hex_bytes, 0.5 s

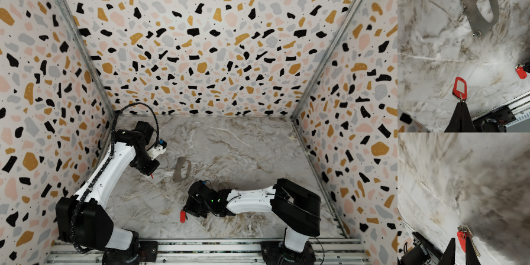R -40 848 277, -61 79 12, 77 62 -15, 13. L -190 700 381, 7 99 10, 82 0 -57, 2. Camera 875, 1 76 64, 100 -2 0

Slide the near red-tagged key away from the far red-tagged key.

819800849816829816DFC804802800800800800FFF
